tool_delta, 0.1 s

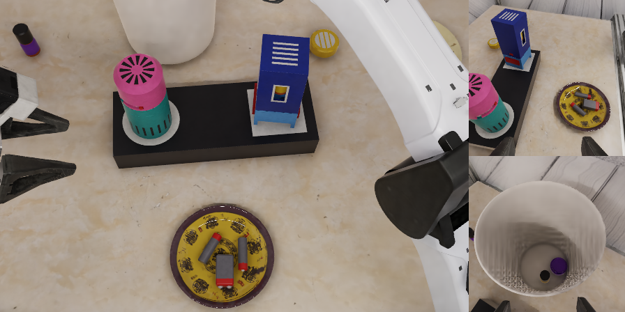R -38 439 506, -45 61 65, 83 1 56, 50. L -182 492 234, 86 46 23, 27 -2 -96, 49. Camera 745, 2 91 42, 100 -2 0

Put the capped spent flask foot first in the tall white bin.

R495500505500499499499 L500500500500500500501
